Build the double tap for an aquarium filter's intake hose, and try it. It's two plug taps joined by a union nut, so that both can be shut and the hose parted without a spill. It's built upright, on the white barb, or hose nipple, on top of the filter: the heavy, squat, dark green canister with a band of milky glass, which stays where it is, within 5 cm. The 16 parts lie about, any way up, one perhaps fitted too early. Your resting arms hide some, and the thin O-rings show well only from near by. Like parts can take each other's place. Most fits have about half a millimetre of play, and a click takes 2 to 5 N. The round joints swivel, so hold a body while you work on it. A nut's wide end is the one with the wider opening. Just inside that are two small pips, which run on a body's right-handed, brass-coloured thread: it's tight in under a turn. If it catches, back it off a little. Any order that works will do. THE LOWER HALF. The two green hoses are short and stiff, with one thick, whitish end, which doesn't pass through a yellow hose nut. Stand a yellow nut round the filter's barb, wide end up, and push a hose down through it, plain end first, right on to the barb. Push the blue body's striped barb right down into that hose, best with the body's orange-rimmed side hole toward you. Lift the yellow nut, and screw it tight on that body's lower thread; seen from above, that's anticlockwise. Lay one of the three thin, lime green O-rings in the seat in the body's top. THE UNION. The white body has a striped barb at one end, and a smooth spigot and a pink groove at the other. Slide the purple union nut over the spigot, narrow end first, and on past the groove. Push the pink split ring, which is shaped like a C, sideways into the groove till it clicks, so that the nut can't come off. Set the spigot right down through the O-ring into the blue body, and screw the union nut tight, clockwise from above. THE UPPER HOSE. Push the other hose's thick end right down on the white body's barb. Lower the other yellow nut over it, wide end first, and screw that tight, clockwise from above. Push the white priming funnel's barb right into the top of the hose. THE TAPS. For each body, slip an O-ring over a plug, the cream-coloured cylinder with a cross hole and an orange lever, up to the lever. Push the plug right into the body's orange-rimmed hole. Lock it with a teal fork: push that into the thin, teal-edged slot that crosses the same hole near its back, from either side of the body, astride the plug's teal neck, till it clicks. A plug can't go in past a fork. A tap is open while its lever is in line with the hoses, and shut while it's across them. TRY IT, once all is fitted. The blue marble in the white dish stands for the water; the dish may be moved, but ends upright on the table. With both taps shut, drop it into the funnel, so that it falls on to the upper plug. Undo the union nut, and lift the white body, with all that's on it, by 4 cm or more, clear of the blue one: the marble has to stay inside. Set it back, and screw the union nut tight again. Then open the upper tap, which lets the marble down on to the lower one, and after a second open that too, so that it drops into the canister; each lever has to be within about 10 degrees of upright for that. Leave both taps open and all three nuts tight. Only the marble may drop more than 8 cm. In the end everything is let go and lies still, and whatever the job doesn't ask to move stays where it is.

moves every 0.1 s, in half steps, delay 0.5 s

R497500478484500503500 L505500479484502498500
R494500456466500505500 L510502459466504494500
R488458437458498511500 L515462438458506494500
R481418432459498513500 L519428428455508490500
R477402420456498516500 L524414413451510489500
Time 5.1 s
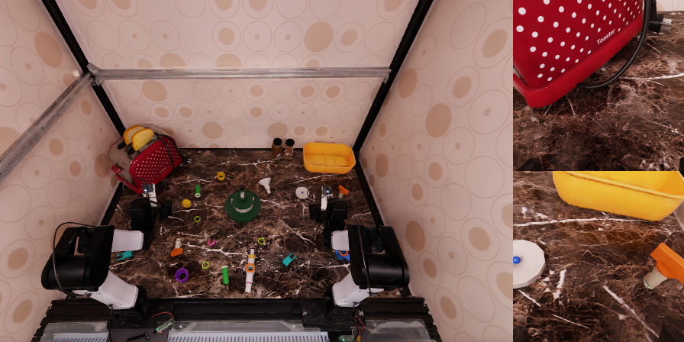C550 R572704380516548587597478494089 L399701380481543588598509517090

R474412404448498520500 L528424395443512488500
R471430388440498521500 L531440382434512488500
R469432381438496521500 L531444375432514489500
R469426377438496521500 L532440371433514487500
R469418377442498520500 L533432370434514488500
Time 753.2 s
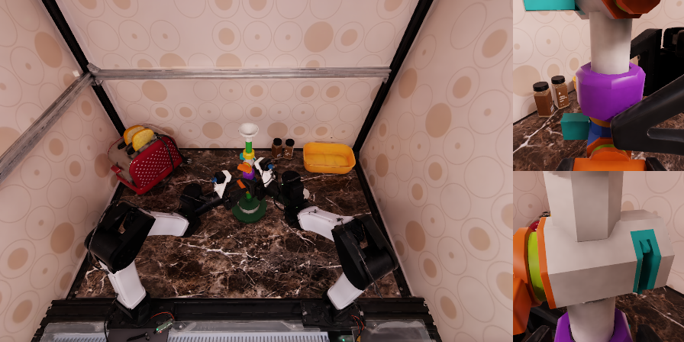C550 R492661383423508563563503577057 L489671379582500557557500418047

R552504461499502497500 L477438481518500490500
R538510471 L464442468518500491500
R520508484 L453452465515496493500
R501514492 L447458463510482497500
R498520495495500496500 L447460463504470501500
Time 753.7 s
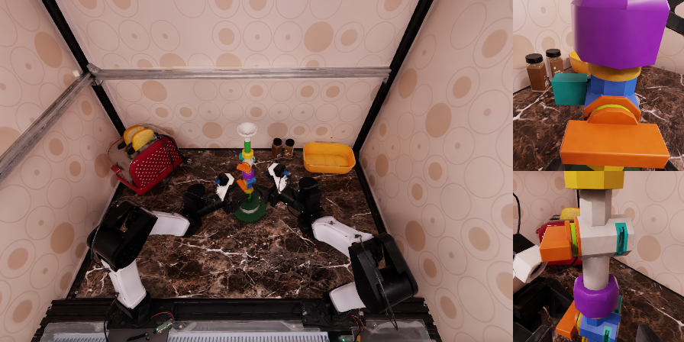C550 R503658374421505561561501579057 L488679379582510556557495418058

R499520496 L453448460505460504500
R499520496 L461442459505456504500
R499514497 L472442465502454505500
R499506497 L476444472502452505500
L486448487501454504500
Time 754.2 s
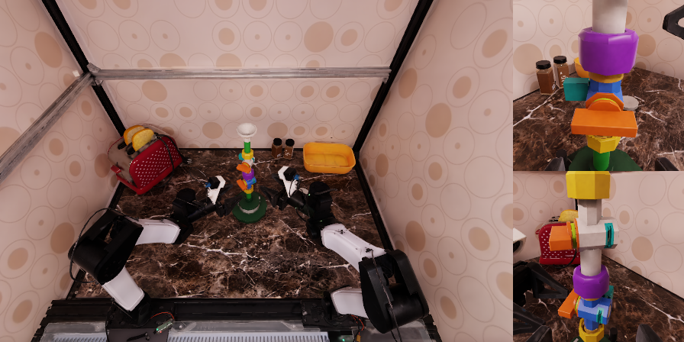C550 R509656371422503562562500578057 L481674373579508560561496421058

L492444497502456505500
L503436510504460501500
L505432515507466498500
L500446513507474498500
L504460514505482498500
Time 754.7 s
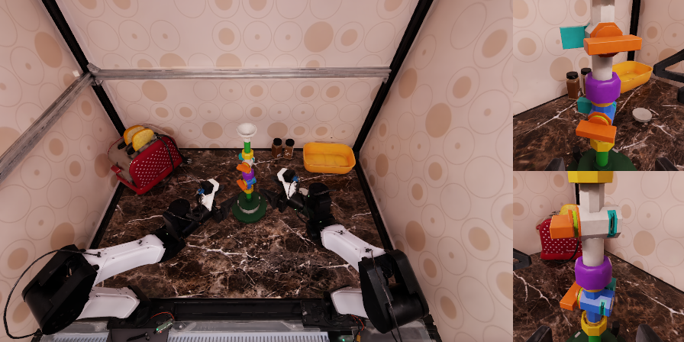C550 R509659370422506562562501579057 L478661363564506576577500436058

L512472515504488499500
L519472513505492498500
L520468509506496496500
L517468506506496496500
L514470509506498496500
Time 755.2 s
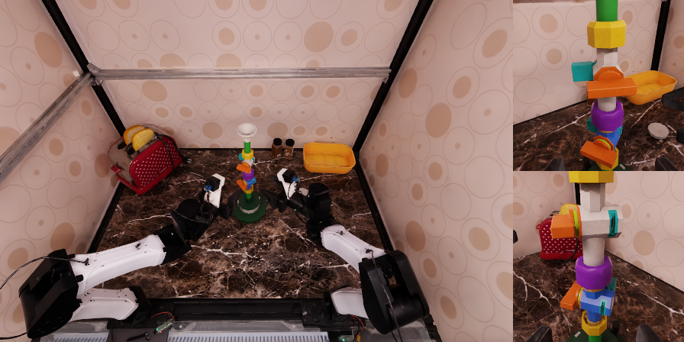C550 R509659370422506562562500578057 L481651363549505587587502450058

L512476513506498496500
L513480517505498498500
L512480519505498498500
L508476513506498496500
L506476508506498496500
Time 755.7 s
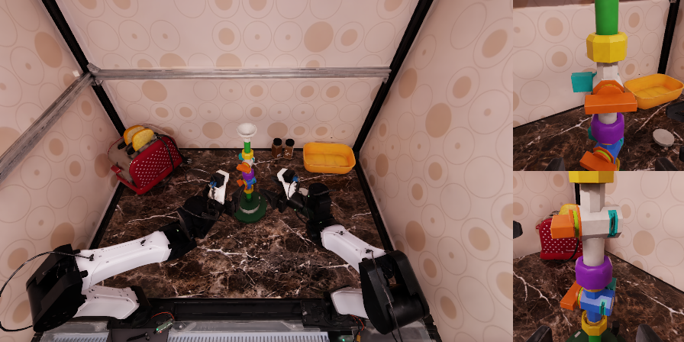C550 R509659370422506562562500578057 L483648364546505589589502454058

L502478505506498496500
L502480505506498496500
L502480505506498496500
L502480505506500496500
L502480505506500496500
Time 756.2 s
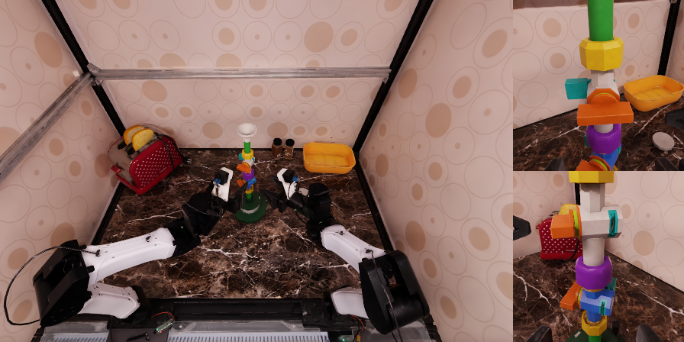C550 R509659370422506562562500578057 L486648366546505589589502454058

L501484503
L502488501
L500492500
hold
hold
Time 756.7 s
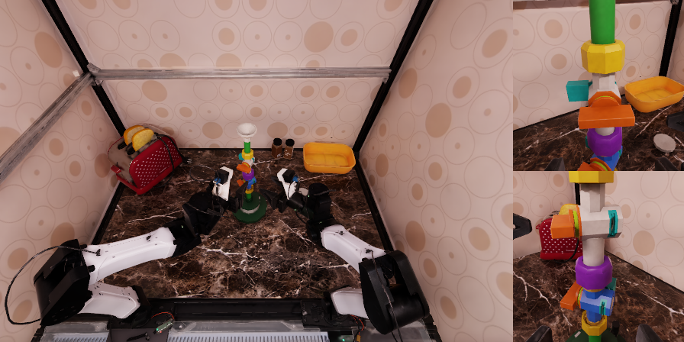C550 R509659370422506562562500578057 L486647367545504589589502455058

hold
hold
hold
L507502517501498498500
L513502530501496496500
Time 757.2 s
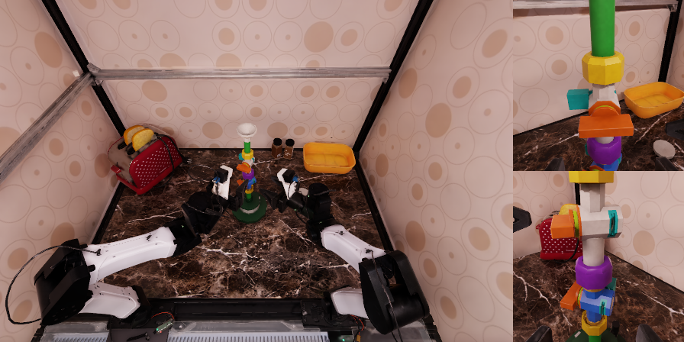C550 R509659370422506562562500578057 L486645367545502589589502455058

L517502538501494496500
L512500532502494494500
L509494524502496494500
L505490521502498494500
L504492520
L504496518
L507502517
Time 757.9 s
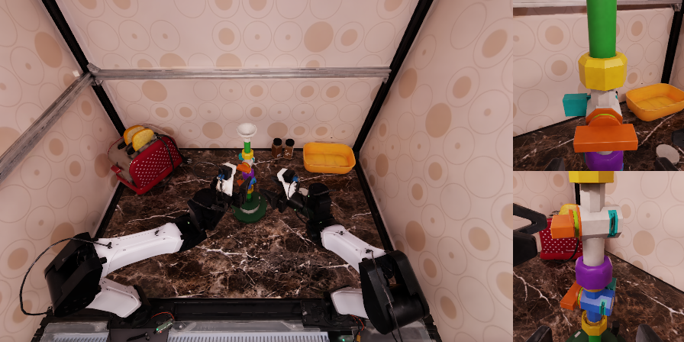C550 R509659370422506562562500578057 L489647371544501590590502456058

L509502516
L507502511
L504502506
hold
hold
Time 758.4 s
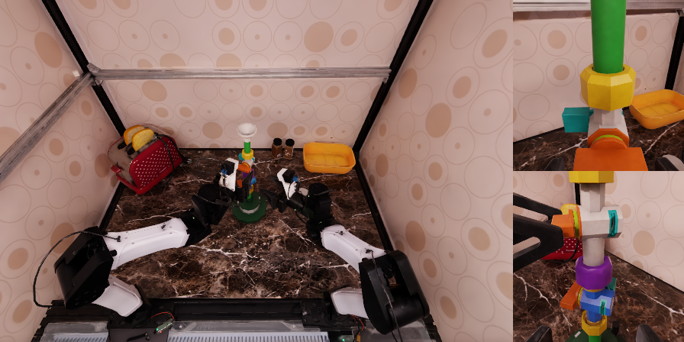C550 R509659370422506562562500578057 L490645375542499591591501458058

hold
hold
hold
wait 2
L500498500498500499476
L499498502498500499476
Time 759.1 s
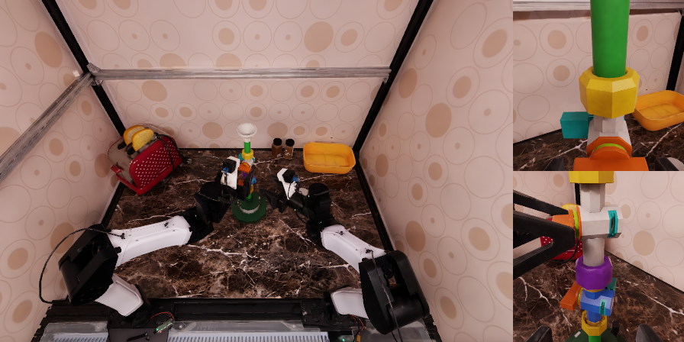C550 R509659370422506562562500578057 L490646377542499591591501458058

L500500500499500502487
L500500500499500502490
L500500500499500502490
L500500500499500502490
hold
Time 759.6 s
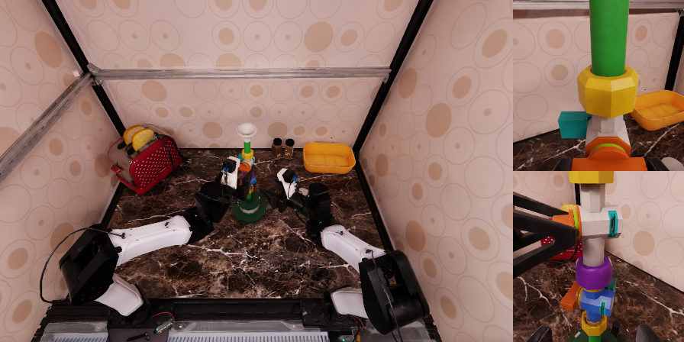C550 R509659370422506562562500578057 L491646377542499591591500458047

hold
L500502500484500467490
L500500500468502434490
L500500500456502406490
L500500500449502391490
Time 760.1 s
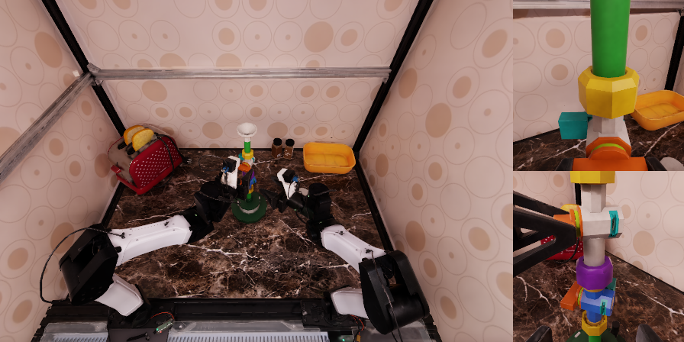C550 R509659370422506562562500578057 L491646377542500591591500458045

L498502499445502383490
L498502499444502381490
L498502499444502381490
L500502500443502378490
L500502500443502378490
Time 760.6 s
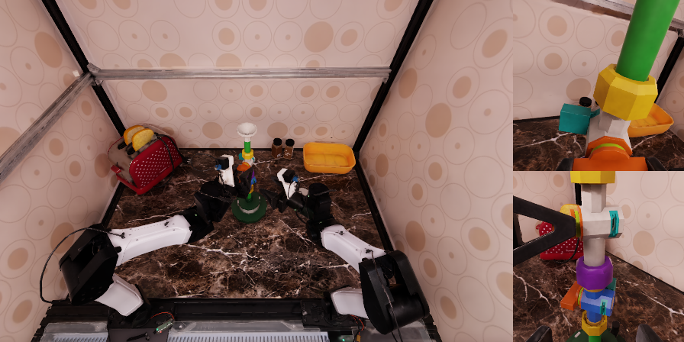C550 R509659370422506562562500578057 L491646377542500591586468460045

L500502500443502378490
L500502500459502411490
L500502500475502445490
L501502498486500472490
L500502500495500485490
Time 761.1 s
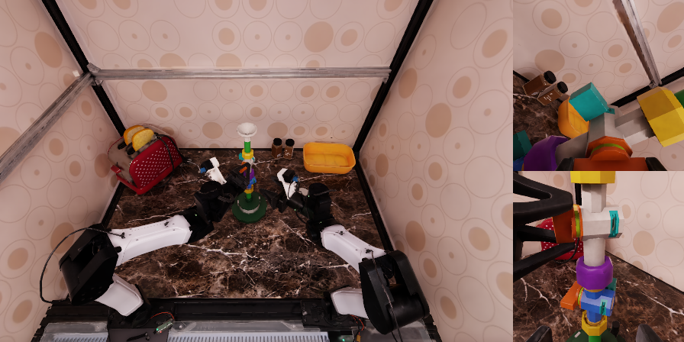C550 R509659370422506562562500578057 L491646377542500591540410481045

L500502500496500492490
hold
hold
hold
hold
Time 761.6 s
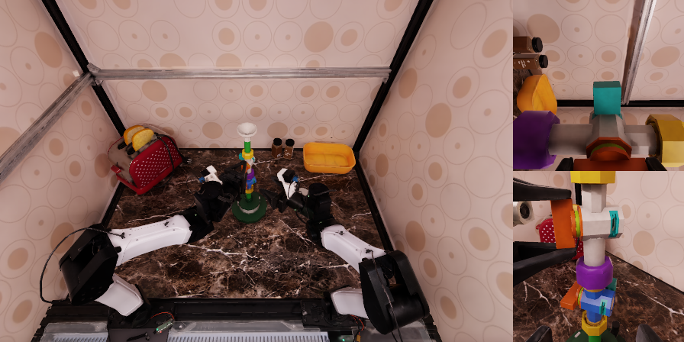C550 R509659370422506562562500578057 L491646377542501591499400501045

hold
hold
hold
hold
hold
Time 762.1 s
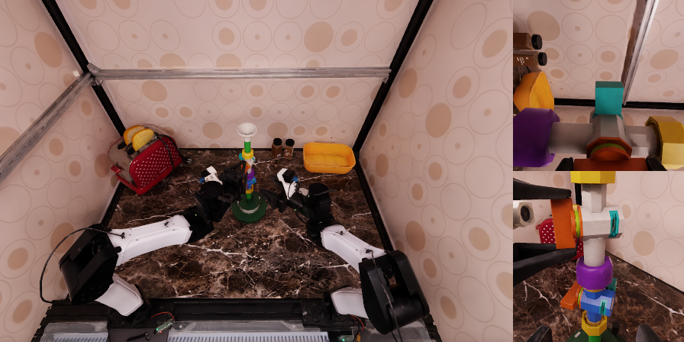C550 R509659370422506562562500578057 L491646377542501591495400503045

L500502500501500503514
L498502499501500503511
L498502499501500503508
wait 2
L501504498
L501504498
L498504499
L495504485
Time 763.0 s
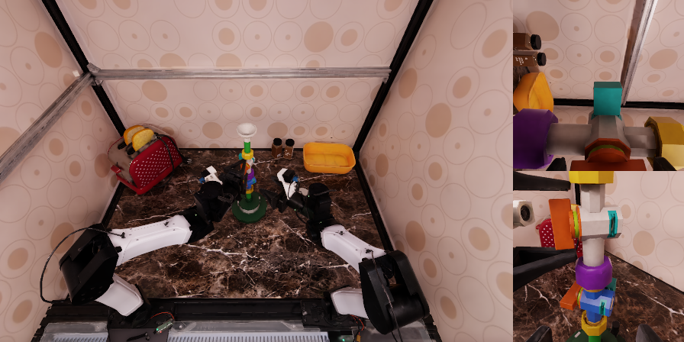C550 R509659370422506562562500578057 L491645377542500591496400502056

L491506471
L484504456500504500500
L477494445500506500500
L478494448502520501500
L482496454504530499500
L483504464506538500500
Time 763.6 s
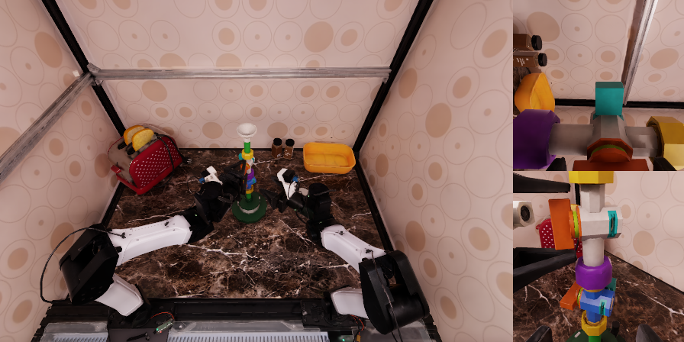C550 R509659370422506562562500578057 L490647377542501591497400502056

L482508473508542501500
L481510476511544500473
L484510473511548498473
L485514476514548496485
L487516476514548496500
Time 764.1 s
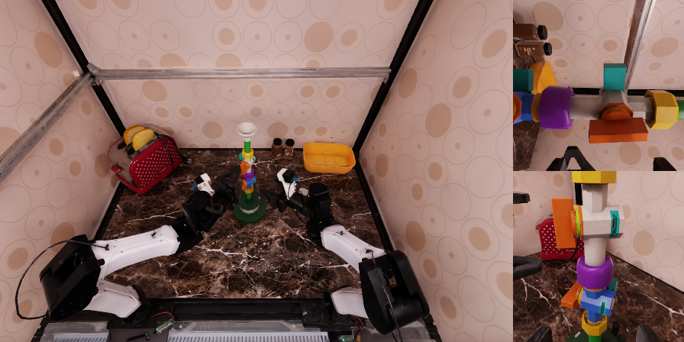C550 R509659370422506562562500578057 L485649368552501586498400502056

L494520481514544496500
L498532487513540500500
L501538490510536501500
L501536492508532501500
L504516489509524499500
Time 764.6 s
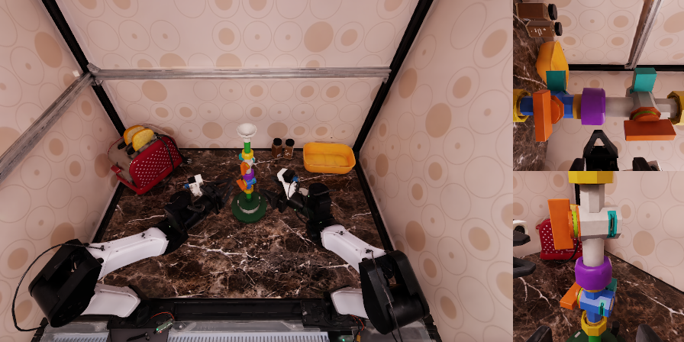C550 R509659370422506562562500578057 L478656368567501574500400501029

L505510493507518498500
L505508498507512498500
L501512504504508499500
L499514508
L499506508
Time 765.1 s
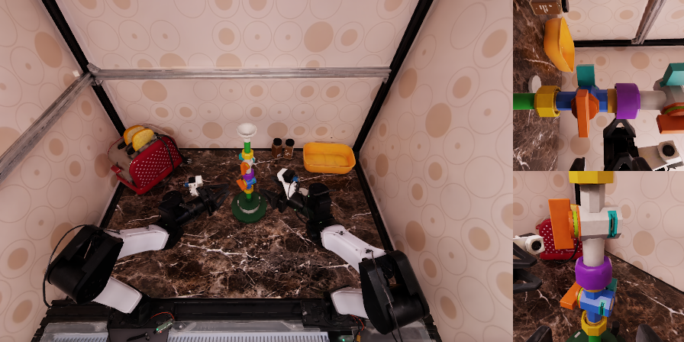C550 R509659370422506562562500578057 L476666370580501561501400500029

L506500506503504499500
L510496508
L514494509
L518492510503504499500
L516488508
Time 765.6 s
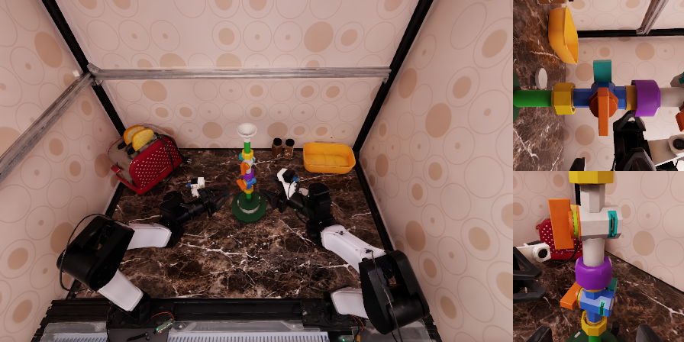C550 R509659370422506562562500578057 L476671370583501556501400500029

L511484506505504498500
L509486503
L510488501
L509486503
L508484503
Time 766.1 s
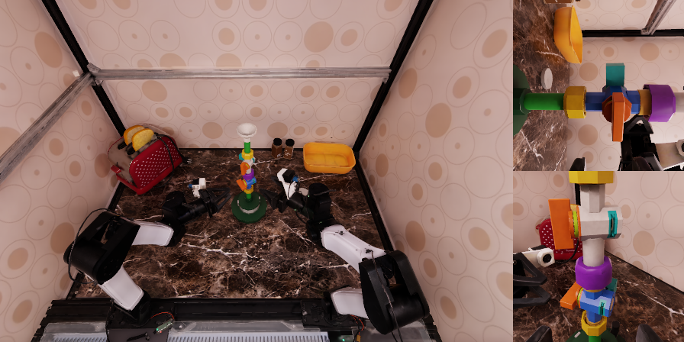C550 R509659370422506562562500578057 L476673372583502555502400501029

L508486501
L506492500
L505496498
hold
hold
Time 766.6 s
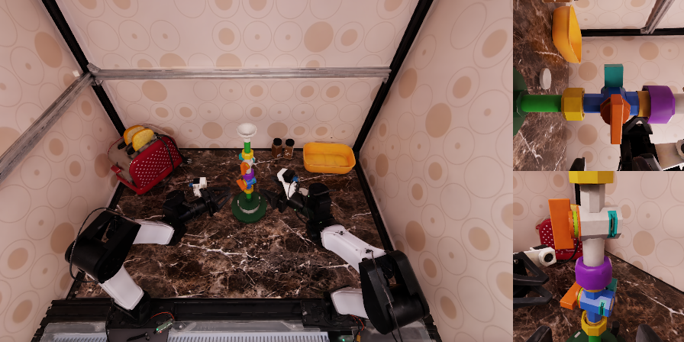C550 R509659370422506562562500578057 L477673372584502555502400501029

hold
hold
L515500512499502497500
L527500520499504496500
L534500525499506496500
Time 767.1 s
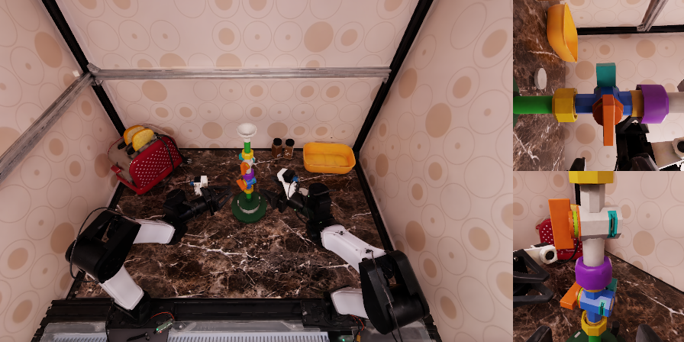C550 R509659370422506562562500578057 L478672372584500554501400499029

L527500520498504495500
L521496514
L517496512
L515498512
L512502513
L512504515
L512504515
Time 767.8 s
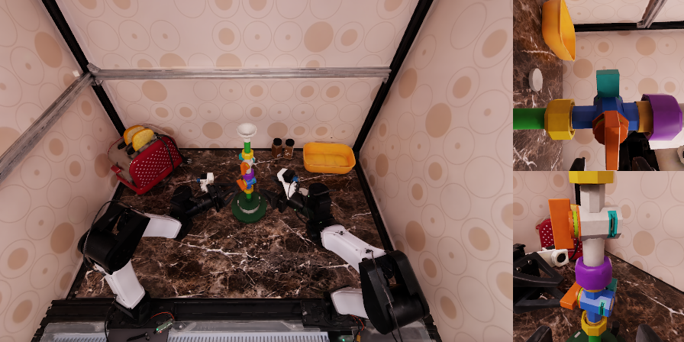C550 R509659370422506562562500578057 L483672376586499551499400499029

L508506513496496501500
L502508511496494501500
L499510510494494500500
L497512509494494500500
L497510508494496500500
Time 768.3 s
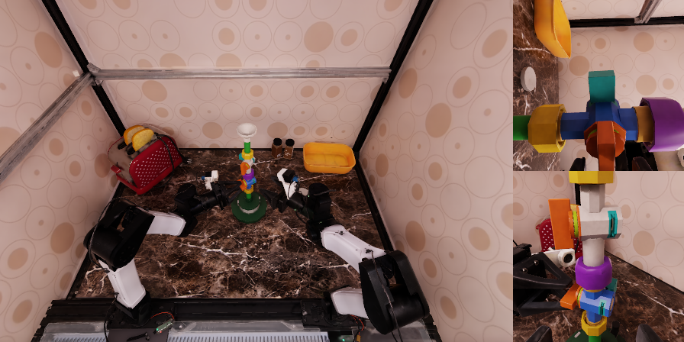C550 R509659370422506562562500578057 L487671377587497549498400497029

L497508508494496500500
L498506506496496501500
L498506506
L499506504
L499506502
